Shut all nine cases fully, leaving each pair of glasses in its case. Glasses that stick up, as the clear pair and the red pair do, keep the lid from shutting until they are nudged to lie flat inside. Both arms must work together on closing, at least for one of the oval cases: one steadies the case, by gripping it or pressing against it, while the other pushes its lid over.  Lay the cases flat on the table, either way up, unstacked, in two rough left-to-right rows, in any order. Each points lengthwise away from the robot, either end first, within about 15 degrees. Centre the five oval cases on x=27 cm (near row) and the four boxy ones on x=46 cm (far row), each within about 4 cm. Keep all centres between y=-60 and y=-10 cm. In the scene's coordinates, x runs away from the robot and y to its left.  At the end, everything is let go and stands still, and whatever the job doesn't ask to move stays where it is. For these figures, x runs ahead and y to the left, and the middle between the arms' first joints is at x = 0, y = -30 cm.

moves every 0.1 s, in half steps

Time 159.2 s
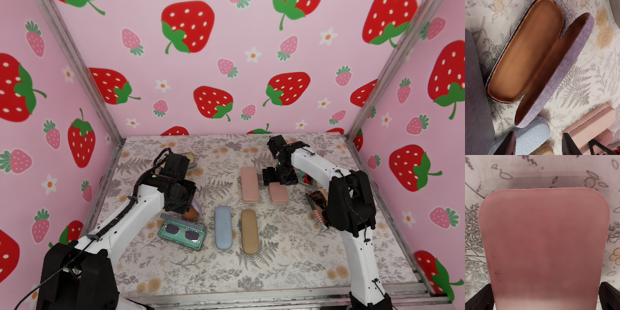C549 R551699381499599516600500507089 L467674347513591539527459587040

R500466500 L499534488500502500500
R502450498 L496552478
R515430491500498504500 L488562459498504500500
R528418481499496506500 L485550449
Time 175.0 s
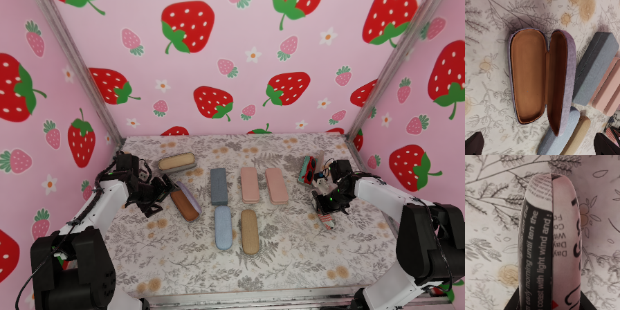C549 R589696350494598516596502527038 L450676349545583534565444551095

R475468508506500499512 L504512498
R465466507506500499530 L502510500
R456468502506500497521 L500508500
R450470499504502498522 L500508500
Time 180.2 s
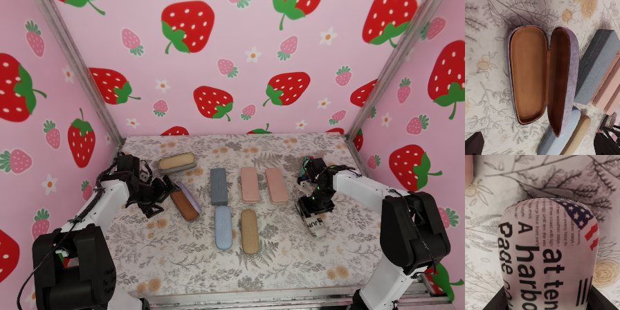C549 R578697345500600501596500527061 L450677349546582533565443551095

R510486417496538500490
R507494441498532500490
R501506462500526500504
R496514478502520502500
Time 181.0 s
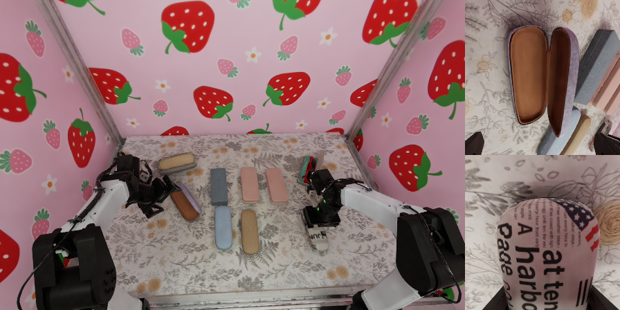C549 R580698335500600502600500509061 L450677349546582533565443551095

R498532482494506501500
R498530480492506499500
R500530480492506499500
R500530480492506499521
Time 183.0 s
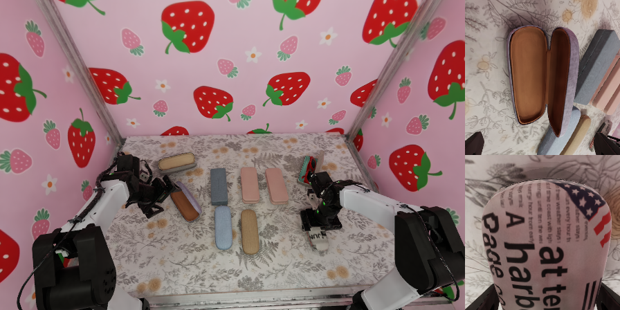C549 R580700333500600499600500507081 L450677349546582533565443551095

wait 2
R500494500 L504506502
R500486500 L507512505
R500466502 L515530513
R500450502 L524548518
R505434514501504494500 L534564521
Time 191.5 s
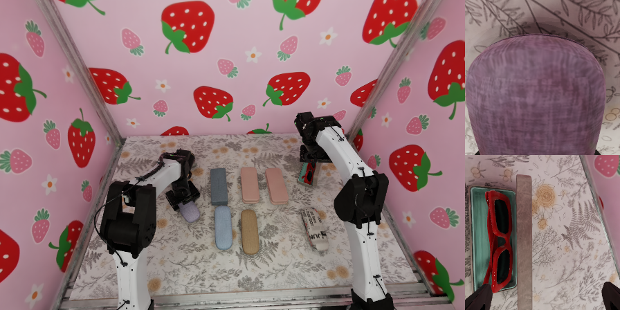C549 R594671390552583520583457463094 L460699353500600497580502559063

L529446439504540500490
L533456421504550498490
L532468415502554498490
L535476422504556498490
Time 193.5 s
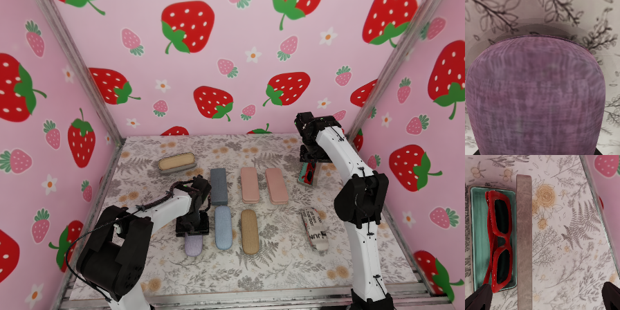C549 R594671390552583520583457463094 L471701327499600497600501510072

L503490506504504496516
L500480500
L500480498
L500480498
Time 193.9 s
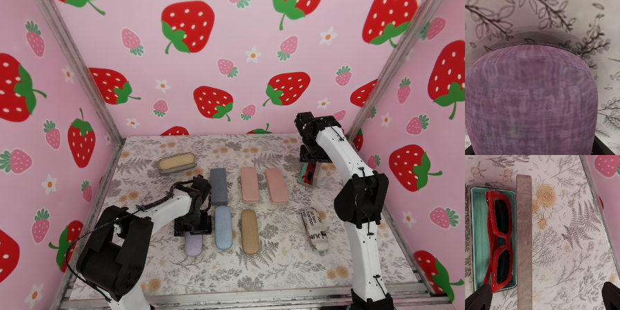C549 R594671390552583520583457463094 L471701327499600498600501508080

L500480498
L500480498
L500480498
L500482500
L500488502
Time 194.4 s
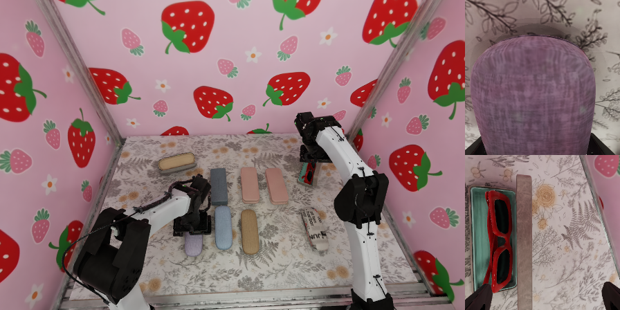C549 R594671390552583520583457463094 L471699327499600498600501508080

L502494504
L502498502
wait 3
R505502506 L500492502
R507504511502498498500 L500486502
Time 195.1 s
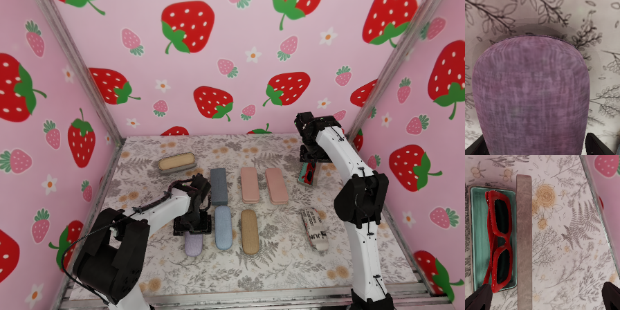C549 R594671390552583520583457463094 L471698327500600498600500507080

R519512528508496495500 L500466504
R528518548512494495500 L498450502502502500500
R538528563517494492500 L493440513502508500500
R545526574521492490500 L488440519504516500500
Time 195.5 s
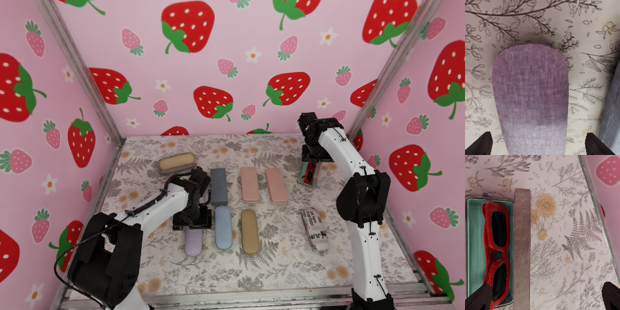C549 R598675395552582523583458464094 L472690330501600501600499505080

R540542567519494490500 L477454536506528499500
R532550559517494490500 L472466547508538499500
R518556545515496493500 L467474561510548497500
R511558535514496495500 L470480571512554497500
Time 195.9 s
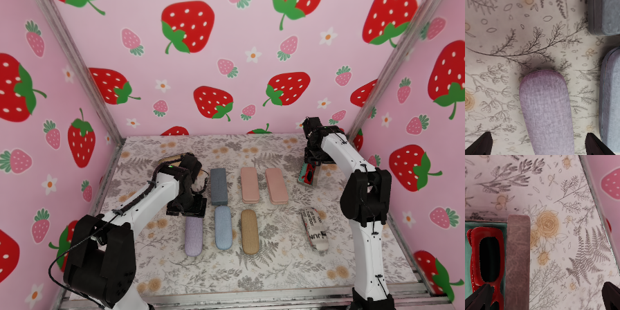C549 R603684400553580527583457465094 L467682339504600509599497490080

R503548528512498495500 L473488577512560497505
R499532528512500497500 L475496575510562497505
R499518528514500497500 L477498576510562495505
R500522520510500495500 L479496578512562495500
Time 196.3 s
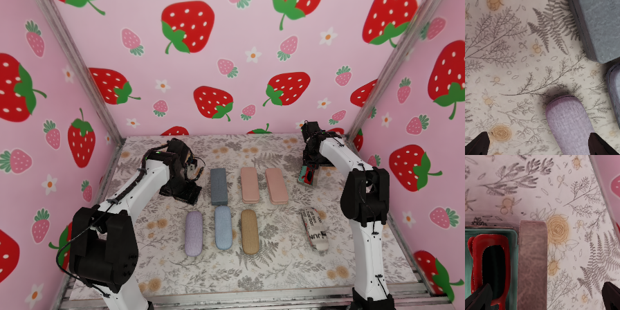C549 R603688402553579530583458464094 L462677352509598515593497464086

R501516512506500495500 L479498580514562495500
R503498512504502496500 L481502580516564497500
R497482508508502501500 L481510580516562497500
R490470505511502507500 L481516582518562498500
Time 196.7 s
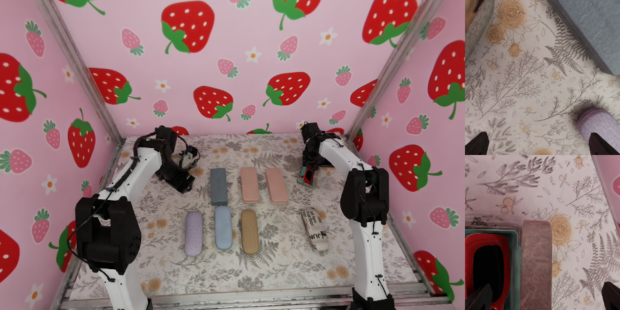C549 R603689402553579531583458464094 L457674365515597521580501439087

R478472496516502521500 L482520584518562498506
R465470487521502532500 L482520586520560498506
R454474484528502544500 L482520586522560500506
R449478495532502547500 L485520580522556500500
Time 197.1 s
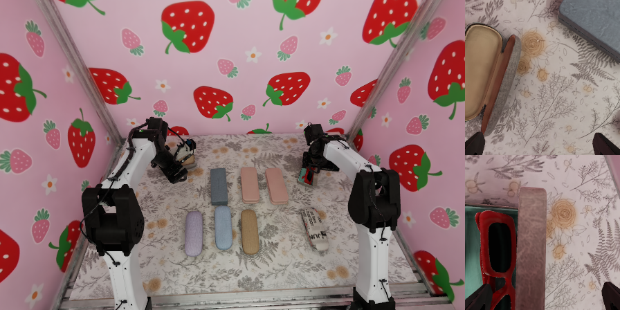C549 R600687396543584533588470463094 L452674379520594527561510421094

R456484506530502541500 L493522557516544499500
R461488516527502536496 L496524549512538499500
R468492519523504528500 L500524542510534497500
R473492515520504524500 L498524544510530497500
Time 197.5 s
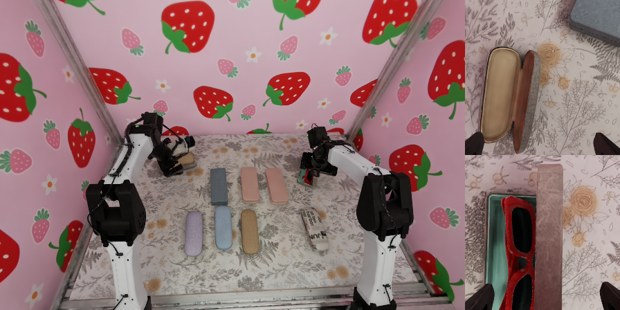C549 R595688394531587539591486461091 L449673387524592531545518413095

R479486516520504520500 L497528536508524497500
R483482516518502518500 L500530526504520498500
R486480517517502514500 L502530522502516496500
R490480517515502511500 L504528522502514496500
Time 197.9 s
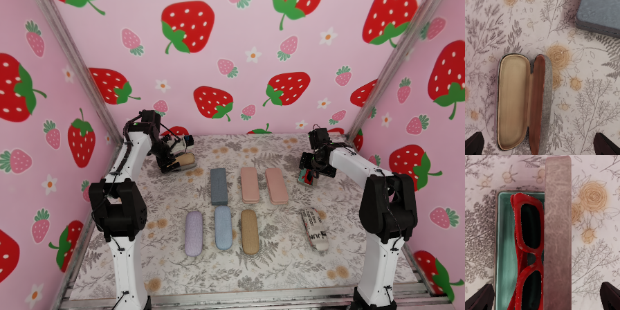C549 R593688394525587542591493460091 L448673391526591533537522410095

R491484515513502509500 L502528522502514496500
R491484515513502509500 L500530522502514496500
R493484513511502509500 L500530524502514496500
R493484515511502507500 L502532518499510494500
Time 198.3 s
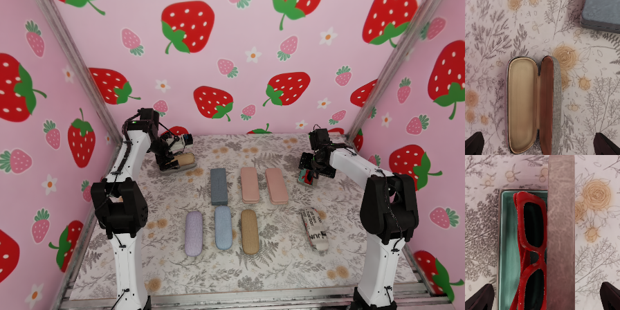C549 R592688394524587543591495460091 L447673394527590534532525409095

R495482514511502507500 L505532512497506494500
R497484512511502505500 L507532505495504494500
R499490508506502503500 L507532505497502494500
R498496504 L507530507497502494500
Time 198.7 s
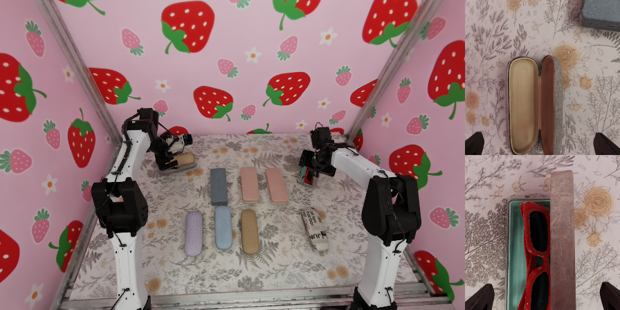C549 R592686395522586546591499459091 L447673394528590534531525408095

L507532507497502494500
L507530505495502494500
L504526504
L500514502
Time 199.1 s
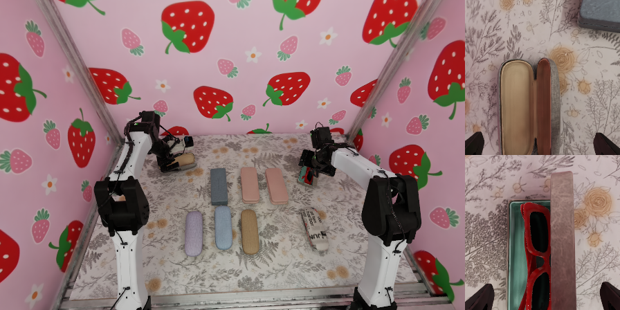C549 R591686395522586547591499459091 L448677394530590531531522407095

hold
L498492502
L500492502
L500492502
L500494502
L500494502
L500494502
L500494502
L500494502
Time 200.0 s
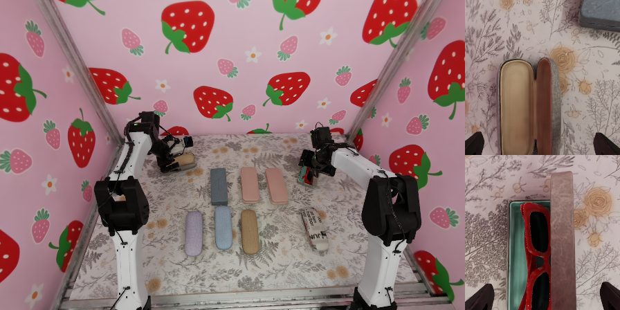C549 R591686395522586547591499459091 L448677394531590532531522407095

L500494502
hold
hold
R502504500
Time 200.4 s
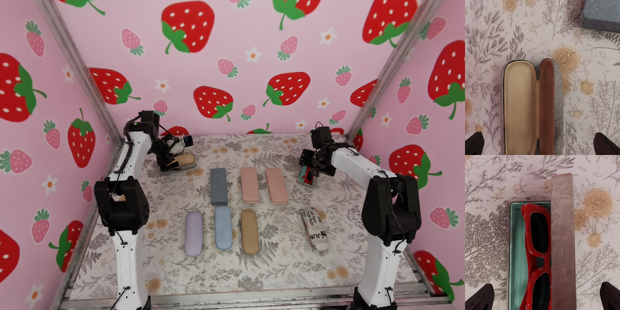C549 R591685396522586547591500459091 L448677395531589532531523408095

R502506500
R500506500
R500506500
R500506500
R504504502498500496500
R506502503497500492500
R519496510492498481500
R531490513487498469500
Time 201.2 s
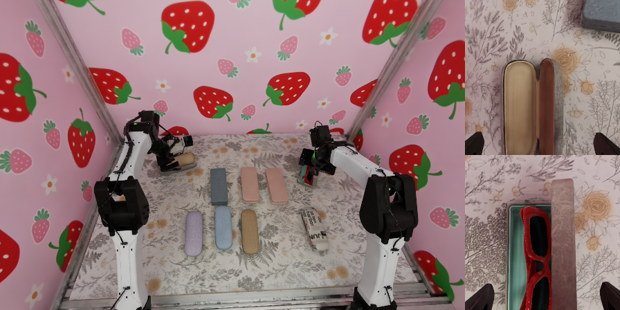C549 R592685398525585546591496459091 L448677395531589532531523408095

R544488518482498457500
R551488513477498448500
R553496507473498448500
R552500501473498448500
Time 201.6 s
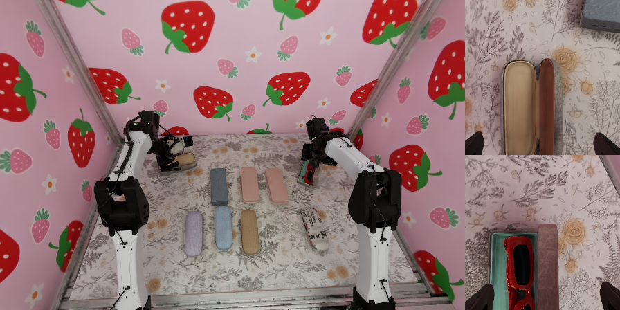C549 R599683404541582540588475460091 L448677395531590532531523408095

R542512494476498460505
R533520491479498468505
R521524490486498479500
R512522495491498485500
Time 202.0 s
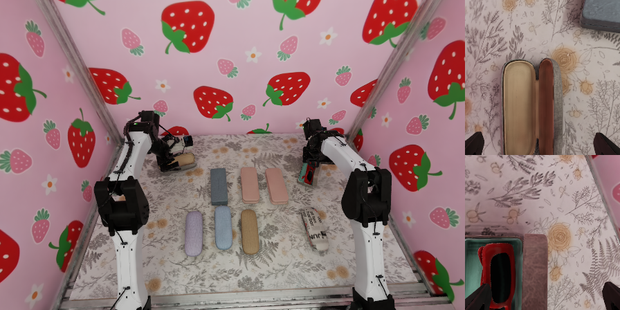C549 R603686404551579534585461464095 L448677395531590532531523408095

R506516495495498490500
R502518498497500492500
R500520498497500492500
R498524498497500492500
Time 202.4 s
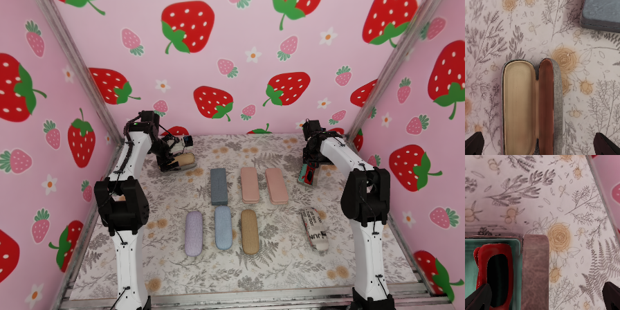C549 R603687404552579533584459464095 L448677395531590532531523408095

R494526499497500494500
R492524501
R492518499
R494512499
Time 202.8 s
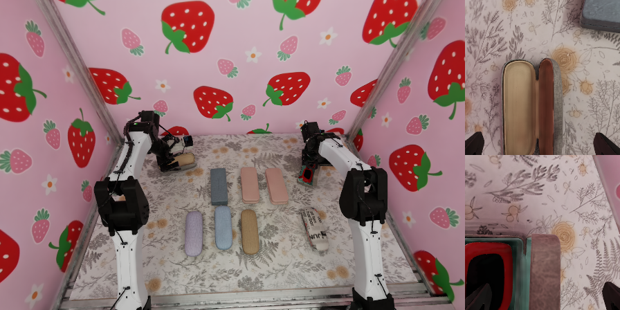C549 R603690404552579533584459465095 L448677395531590532531523408095

R494508499
R496506498
R496508498
R496508498
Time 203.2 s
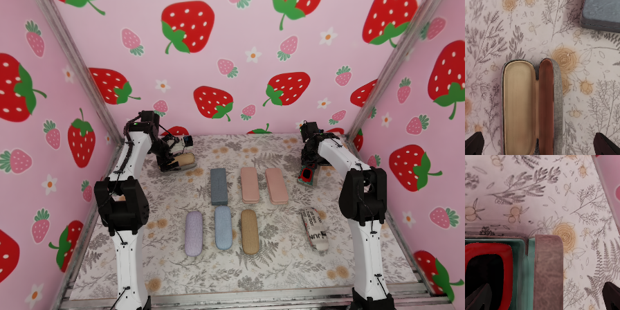C549 R602689405553578533584458465095 L448677395531590532531523408095

R498510496
R501510494
R504506496
R501506494
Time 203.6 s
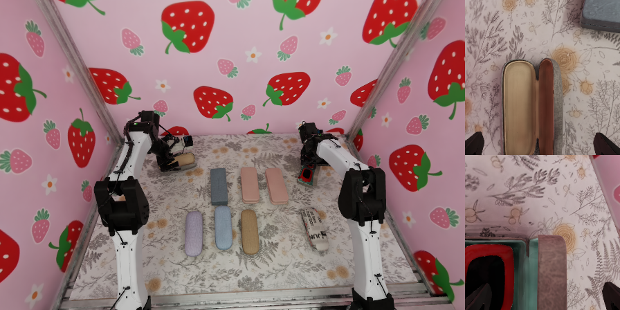C549 R602690405554577534583457464095 L448677395531590532531523408095

R499506494
R499506494
R499506494
R499506494
R499506494
R500506496
R500504496
R500504496
R500504496
R500504496
R500504496
R502504496
R502504496
R505504493
R507504491
R509502489
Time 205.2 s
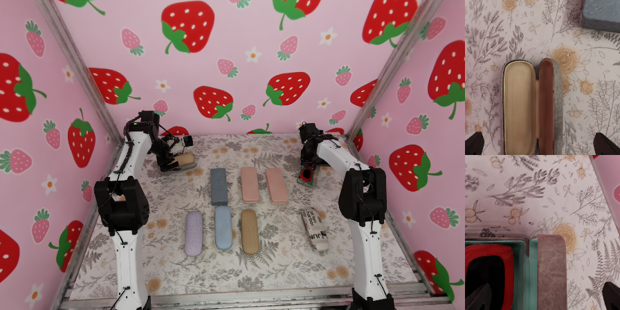C549 R602690405554577535583458463095 L448677395531590532531523408095

R511502487
R509502487
R511502487494498501500
R509502487494498501500
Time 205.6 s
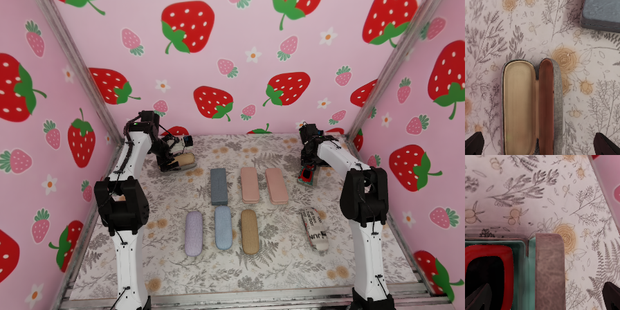C549 R602690405554576536583459462095 L448677395531590532531523408095

R509502487492498501500
R509502487492498501500
R509502487492496501500
R509502487492498499500
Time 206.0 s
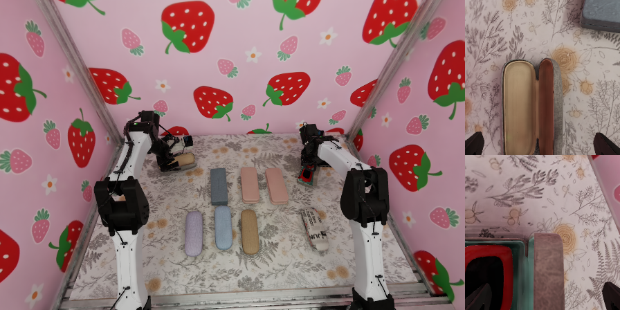C549 R603690404554576536583459462095 L448677395531590532531523408095

R507500487492498499500
R507502489492498499500
R507502489492498499500
R505496489492498499500
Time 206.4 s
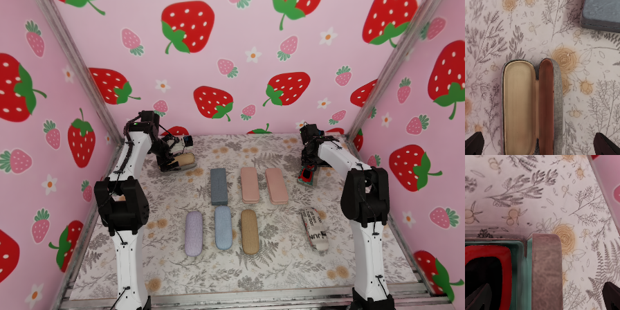C549 R603690404554576536583459463095 L448677395531590532531523408095

R503492490492498501500
R497478488492500501500
R491466487492502503500
R474458484495504509500
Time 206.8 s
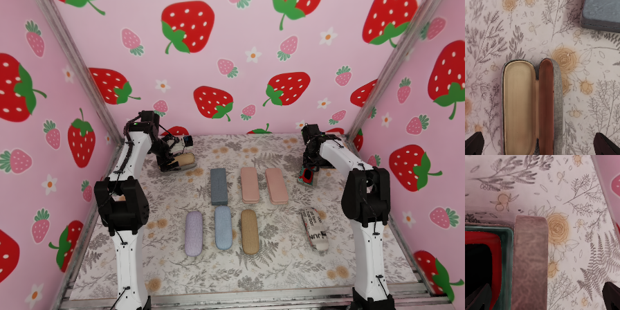C549 R604690400554579529583456466095 L448677395531590532531523408095

R461452488501508514500
R442458481504512524500
R427468473503514532500
R440472483506512526500
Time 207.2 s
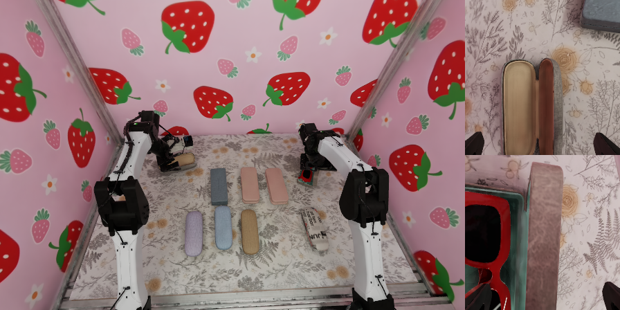C549 R598689394547586520586461466095 L448677395531590532531523408095

R444470485508512525500
R447470487509512527500
R440470485509510529500
R443468493510506525500
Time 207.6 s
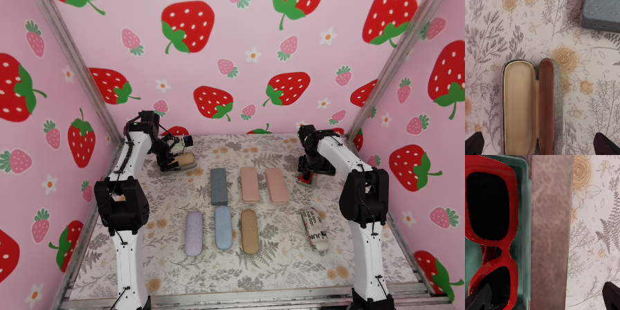C549 R594691389540591513587467463095 L448677395531590532531523408095

R445470495512504523500
R450470501514504521500
R454472502514504519500
R457472508514504517500
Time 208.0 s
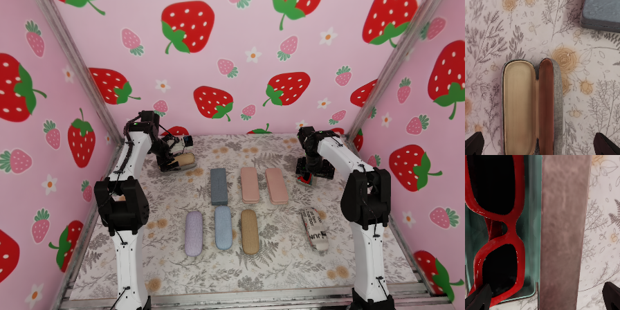C549 R591691385535593510588472462095 L448677395531590532531523408095

R457474508514502517500
R457474508513502515500
R457474508513502515500
R455474510513502515500
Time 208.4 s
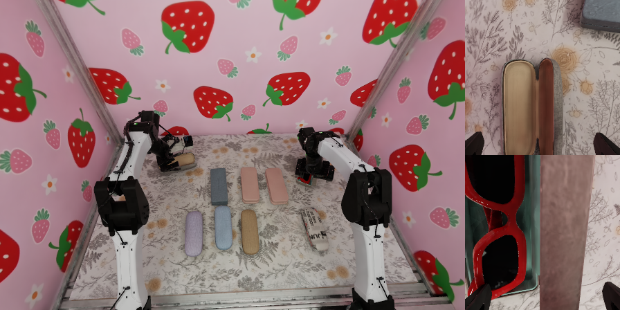C549 R590692383532594508588474460095 L448677395531590532531523408095

R457474512513500515500
R459474514513498513500
R461474516513498511500
R463472517515498509500
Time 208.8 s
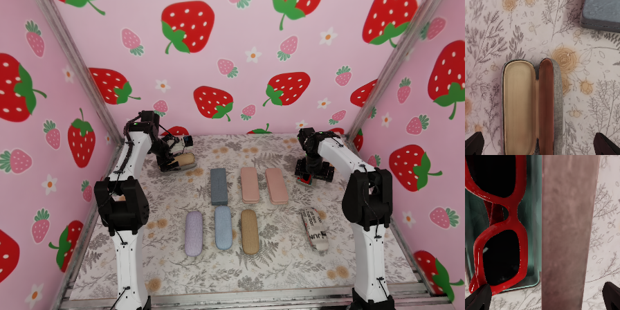C549 R589692382530595507588475460095 L448677395531590532531523408095

R464472519515498509500
R466472519515498509500
R472474521515498507500
R486474521514502505500
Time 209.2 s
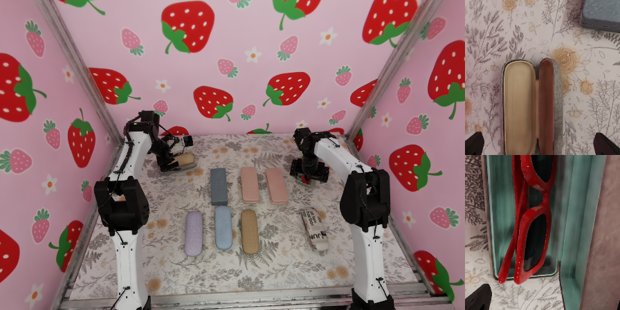C549 R583692382525596509590480462095 L448677395531590532531523408095

R508474519514504501500
R518476516512506497500
R515482513508504497500
R514496505
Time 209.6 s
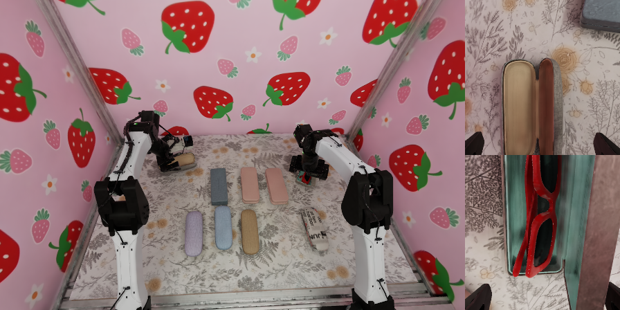C549 R582689384523596514590484460095 L448677395531590532531523408095

R514502503
R510502503
R506502501
hold
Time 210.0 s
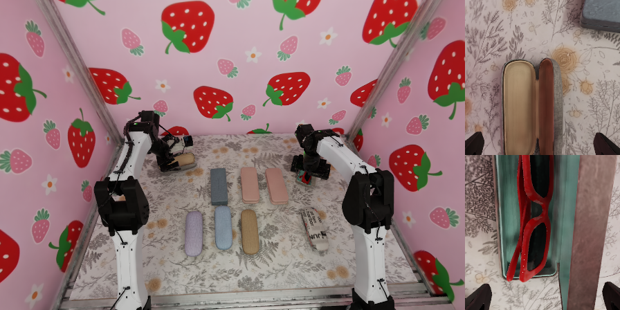C549 R584688385525596514590483459095 L448677395531590532531523408095

hold
hold
hold
R498504500
R500504500
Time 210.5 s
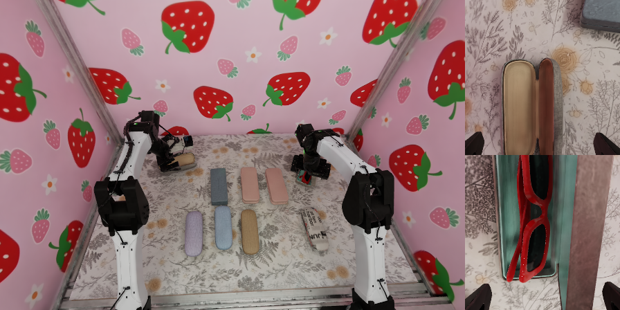C549 R584688385525596515590483459095 L448677395531590532531523408095

R500506498
R500506498
R500506498
R500506498
R500506498
R500510496
R500514496500500504500
R501526494503502510500
R501536492505502516500
R503532494508502519500
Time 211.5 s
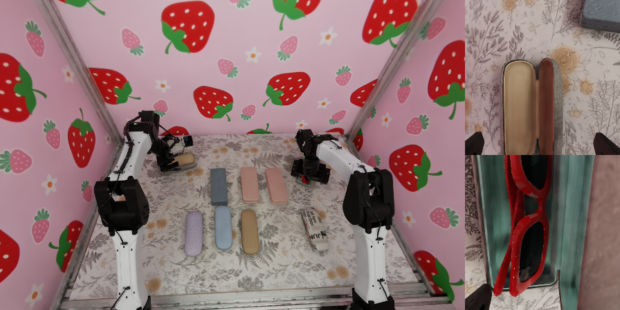C549 R585695383524596512589483458095 L448677395531590532531523408095

R500512504516502521500
R503500506516502517500
R504500504513500513500
R510498501509498509500
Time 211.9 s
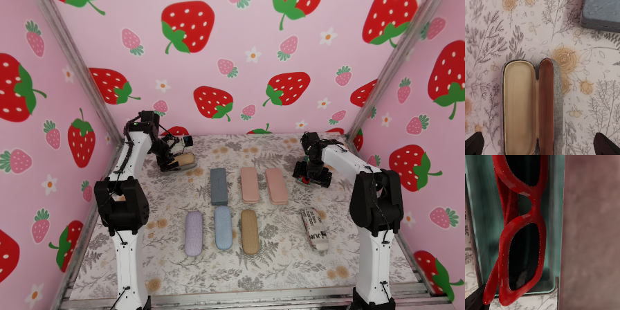C549 R586697382518597516589491456095 L448677395531590532531523408095

R516496497507498505500
R516494495505498506500
R509486493507498505500
R504480496507496505500
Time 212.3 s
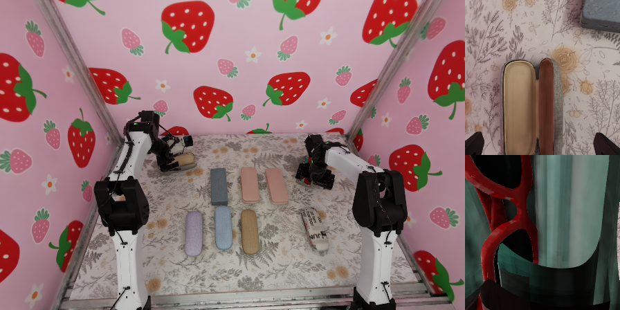C549 R589699381518597515589491456095 L448677395531590532531523408095

R502478496507498505500
R496474500507498505500
R492470503507498505500
R491456511506498503500
